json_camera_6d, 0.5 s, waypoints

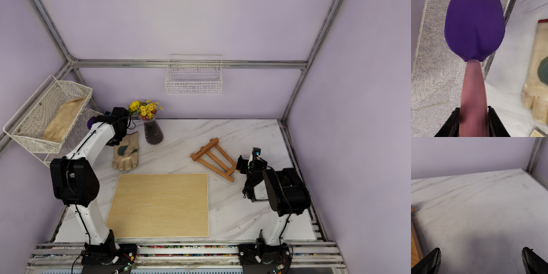R 229 111 987, 11 -49 86, 99 13 -5, 93. L -482 16 880, -77 22 60, 64 19 74, 27. Camera 902, 1 -63 -78
{"right": {"position": [0.229, 0.111, 0.987], "rotation": [0.082, -0.861, -0.502, 0.991, 0.125, -0.053], "gripper": 0.093}, "left": {"position": [-0.482, 0.016, 0.880], "rotation": [-0.051, -0.956, 0.290, 0.640, 0.191, 0.744], "gripper": 0.027}}

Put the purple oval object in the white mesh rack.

{"right": {"position": [0.229, 0.111, 0.987], "rotation": [0.082, -0.860, -0.503, 0.991, 0.126, -0.053], "gripper": 0.093}, "left": {"position": [-0.545, 0.003, 0.869], "rotation": [0.092, -0.951, 0.295, 0.574, 0.293, 0.765], "gripper": 0.012}}
